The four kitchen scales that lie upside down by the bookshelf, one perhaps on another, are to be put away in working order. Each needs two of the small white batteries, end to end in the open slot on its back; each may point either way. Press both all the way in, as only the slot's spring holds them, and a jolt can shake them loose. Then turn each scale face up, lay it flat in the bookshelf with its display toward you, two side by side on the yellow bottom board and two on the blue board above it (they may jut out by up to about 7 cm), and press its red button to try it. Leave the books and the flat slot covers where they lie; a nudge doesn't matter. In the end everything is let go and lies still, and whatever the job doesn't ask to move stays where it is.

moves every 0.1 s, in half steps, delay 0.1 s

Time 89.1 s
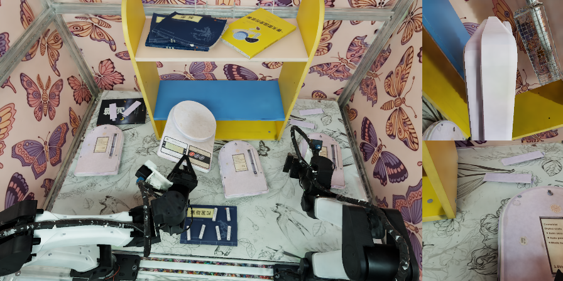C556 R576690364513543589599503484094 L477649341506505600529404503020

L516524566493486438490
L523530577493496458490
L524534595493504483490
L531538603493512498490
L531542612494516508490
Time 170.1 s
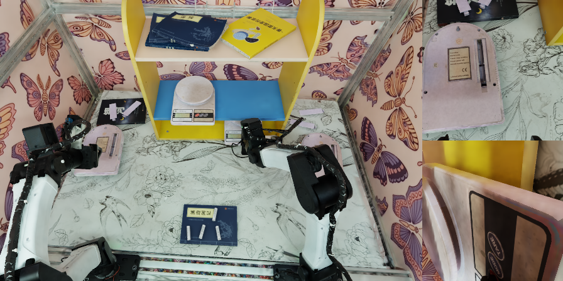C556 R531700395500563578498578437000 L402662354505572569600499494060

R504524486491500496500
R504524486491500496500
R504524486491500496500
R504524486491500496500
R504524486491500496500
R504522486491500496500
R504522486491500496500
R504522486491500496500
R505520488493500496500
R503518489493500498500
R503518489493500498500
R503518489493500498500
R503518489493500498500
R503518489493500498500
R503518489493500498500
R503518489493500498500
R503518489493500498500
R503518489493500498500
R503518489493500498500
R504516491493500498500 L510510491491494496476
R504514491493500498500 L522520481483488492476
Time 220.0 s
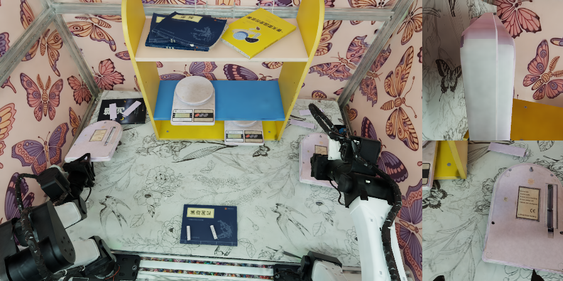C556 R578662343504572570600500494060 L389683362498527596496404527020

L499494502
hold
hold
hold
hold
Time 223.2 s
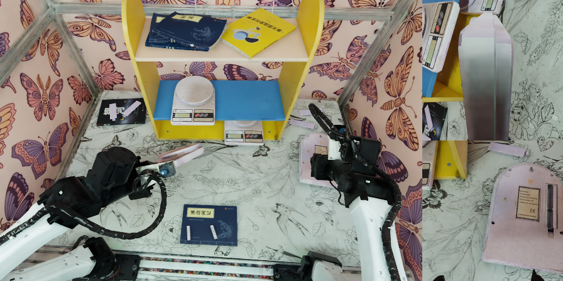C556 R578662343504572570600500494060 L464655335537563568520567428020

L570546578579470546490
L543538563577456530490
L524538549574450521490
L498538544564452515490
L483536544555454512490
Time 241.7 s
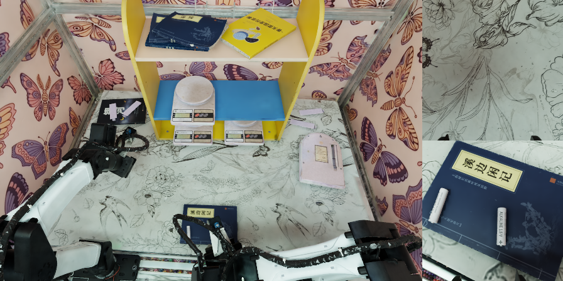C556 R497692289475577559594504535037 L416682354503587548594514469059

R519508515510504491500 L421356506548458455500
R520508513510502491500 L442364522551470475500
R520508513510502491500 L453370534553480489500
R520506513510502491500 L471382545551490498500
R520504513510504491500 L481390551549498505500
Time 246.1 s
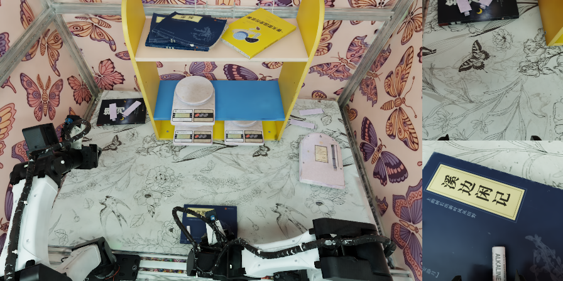C556 R495704300478573565595502530036 L402662354505572569600499495059

R513514501500498494500
R506508500
hold
hold
hold
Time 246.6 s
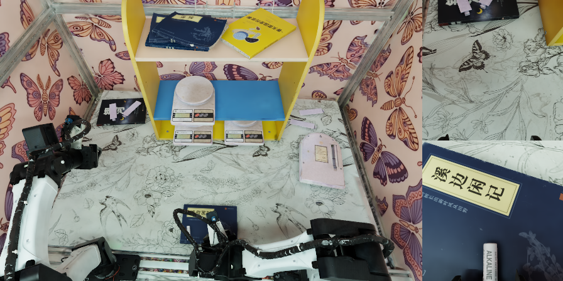C556 R496706300479573565595500531036 L402662354504572569600499495059

hold
R502500501500500500463
R502500501500500500463
R500500500500500500484
R500500500500500500492
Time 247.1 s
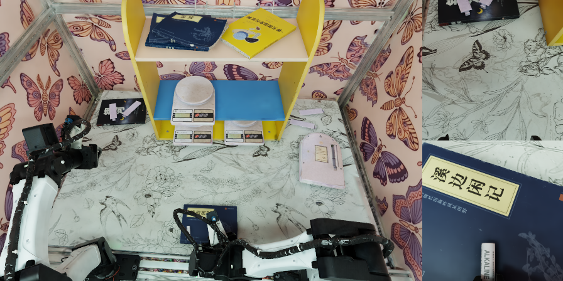C556 R496706300479573565595500531009 L402662354504572569600499495059

R500500500500500500492
R500500500500500500492
R502500499
hold
R504498499499500498492
R506496498
R510488497501500496492
R513480496500500494492
R515464496500500492492
R513448496500500492492
R520436511501500487492
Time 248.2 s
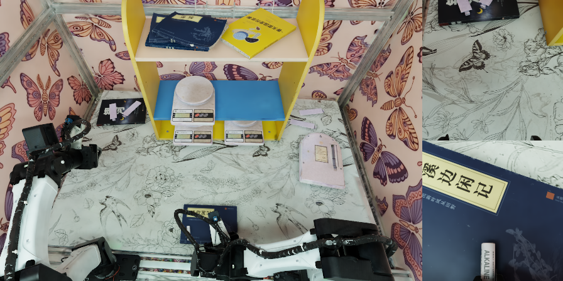C556 R500704300483574565595495531009 L402662354504572569600499495059

R532432524501502481492
R562440551496506470492
R584448570492510463492
R605458585479518462492
R613466585469520465492
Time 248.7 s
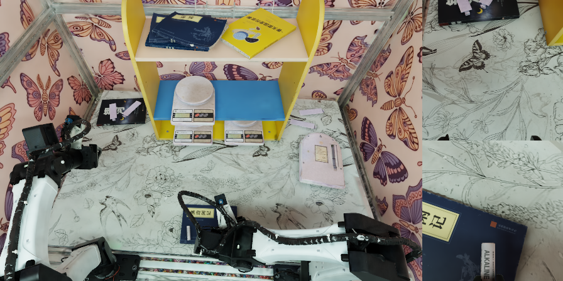C556 R512694313501576565596481521009 L402662354504572569600499495060

R616472582460524476492
R615476576457524487492
R612474573458524499492
R608472574463522508492
R608472576469516515492
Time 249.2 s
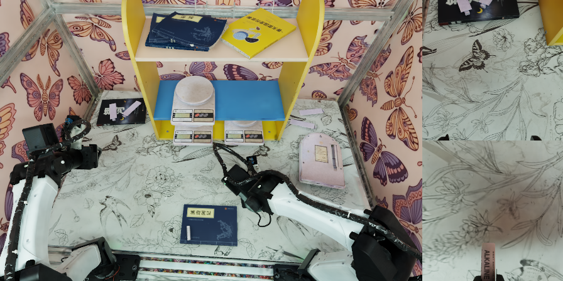C556 R540689333526586544596473497009 L402662354504572569600499495060

R609474578476512519492
R611476579483506521492
R611472583491500521492
R612472589500494521492
R612474595506488521492
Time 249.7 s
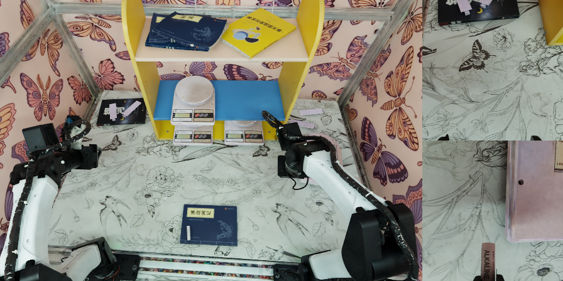C556 R570685349526592529596478481009 L402662354504572569600499495060

R615482599511484524492
R618486602515482525492
R612498597520482526492
R604504591522484527492
R579512575523486525492
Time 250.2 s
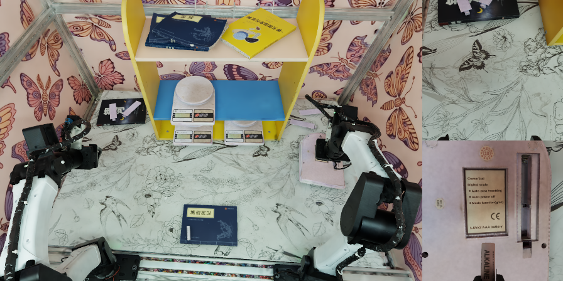C556 R598687361519594529597488478009 L402662354504572569600499495060

R561516564522488521492
R528512548519490515492
R509506541518492512492
R494496537517492508492
R490492532515492508492
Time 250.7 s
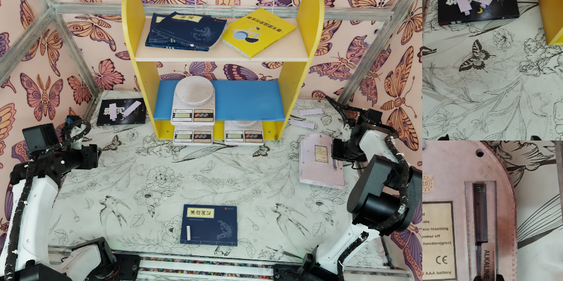C556 R611694366511594533597496477009 L402662354504572569600499495060

R486492525512494507492
R485494521508494508492
R487494520508494508492
R486494518508494508492
R485494519508494508492
R485494519508494508492
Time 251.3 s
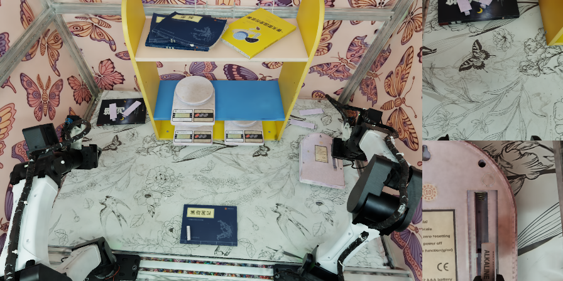C556 R611694367511593534598497478009 L402662354504572569600499495060

R488494518508496508492
R491494513505496505492
R494494510
R498494507
R502494506
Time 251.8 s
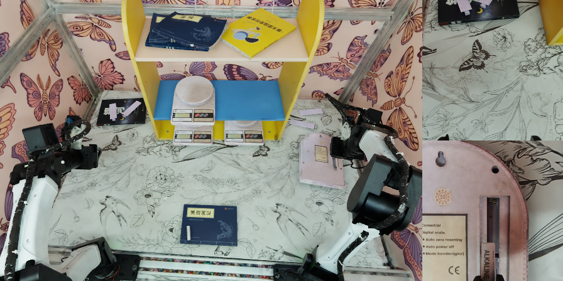C556 R609694368507593537598501480009 L402662354504572569600499495060

R504494505
R503494503
R502496501
hold
hold
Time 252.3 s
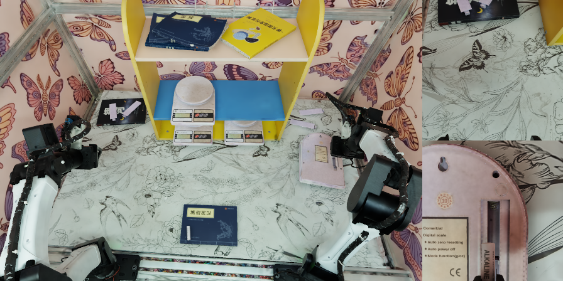C556 R609694369507592538598501480009 L402662354504572569600499495060

R502502501
R503504503502502499492
R504510505
R504516507
R503528503
R501534502
R501536498
R500538494
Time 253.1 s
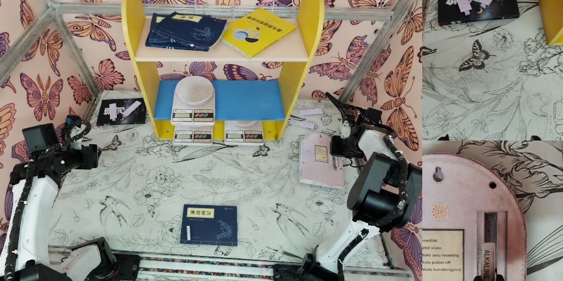C556 R610696372508591540598500480009 L402662354504572569600499495060

R502534491494500502492
R502530493494500502492
R503524497
R505516505
R507512509
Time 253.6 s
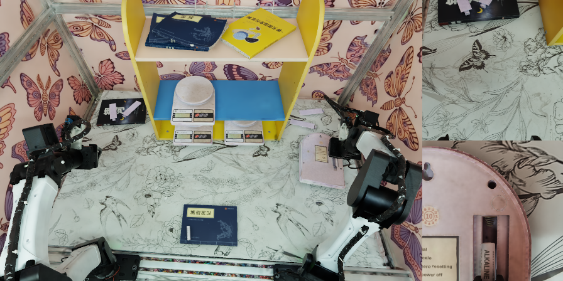C556 R611700372507592538598500481009 L402662354504572569600499495060

R505506511
R504506507
R501506502
R502506499498502501514
R501506498498502501510
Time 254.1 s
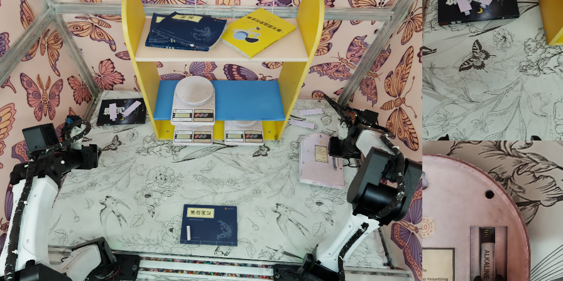C556 R611700373507592538598500481010 L402662354504572569600499495060

R500502494496502501507
R498498492
R497486488
R496476485494502502500
R487462483492504502500
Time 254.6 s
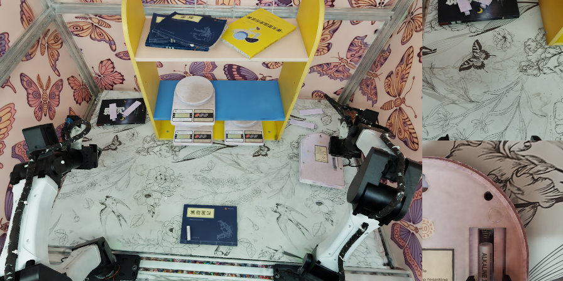C556 R611700374507592538598500481018 L402662354504572569600499495060

R479446485492506502500
R450438485493512504500
R418434483491516505500
R372440473488526510518
R349448463485534514518
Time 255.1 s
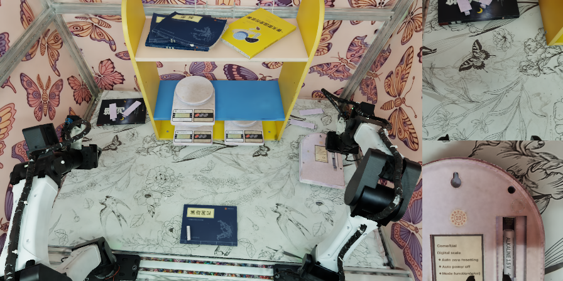C556 R601692374505594534597503478025 L402662354504572569600499495060

R337468438477552521511
R336488413468566528500
R345510383458580528500
R352522365450588529500
R362524356447586517500
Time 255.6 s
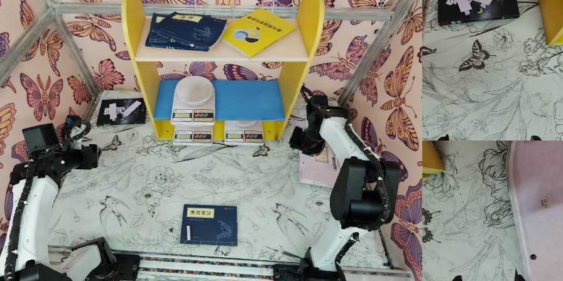C556 R565689365496598519586513451036 L402662354504572569600499495060

R368520354446580509500
R370514356453560495500
R375510358460542484500
R380502361475516472500
R390498367487494462500
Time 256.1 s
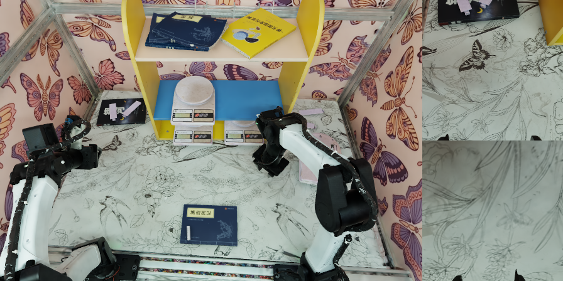C556 R534693345498600497571500430036 L402662354504572569600499495060

R400494372508472454500
R409490382522456452500
R412486394541444453500
R415480403555438458500
R412476408570438468500
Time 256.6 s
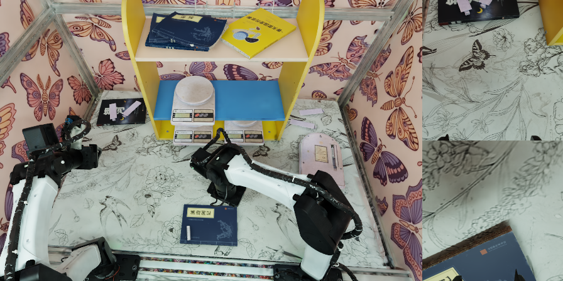C556 R503692319515598514592491462036 L402662354504572569600499495060

R405474414581438477500
R404482417587448492500
R406492418590456502500
R428504435579468509500
R449512452568478512500
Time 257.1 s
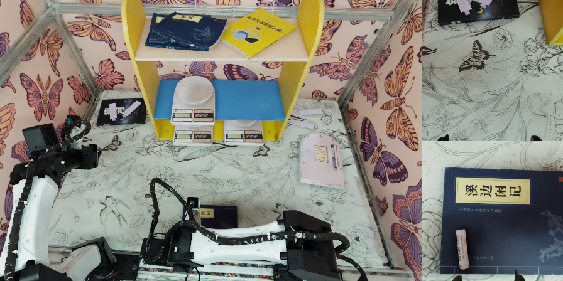C556 R479692293500582558600498503036 L402662354504572569600499495060

R479512485550490509500
R498512509537498504500
R515508523527502499500
R523504525521502494500
R526502526519504493500
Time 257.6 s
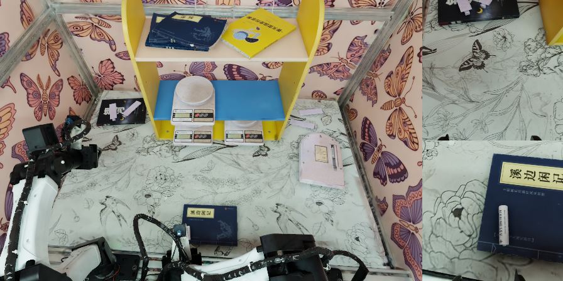C556 R474695288491573568599504509036 L402662354504572569600499495060

R527500524516502491500
R527500522516502491500
R528498519516502489500
R528496519516502489500
R528496519516502489500
